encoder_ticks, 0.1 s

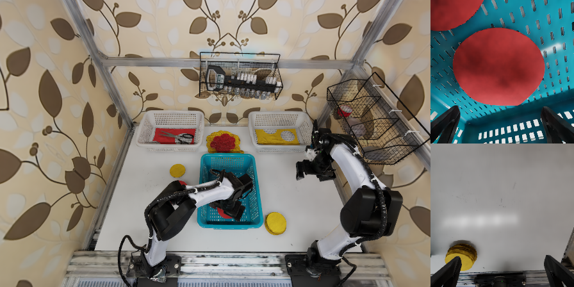R joints -6 97 85 -78 0 -1, 300 -332 151, -1 0 -100, -7 -100 0, 93. L joints -54 112 79 -60 1 -26, 198 23 38, -5 3 -100, -48 -88 0, 92. Camera -99 76 900, 62 -1 -79, -1 -100 0
1983,3155,3018,1156,2050,2036,93,1434,3326,2943,1361,2057,1749,92

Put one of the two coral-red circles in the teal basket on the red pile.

1983,3155,3019,1156,2050,2036,93,1442,3332,2933,1383,2053,1805,93
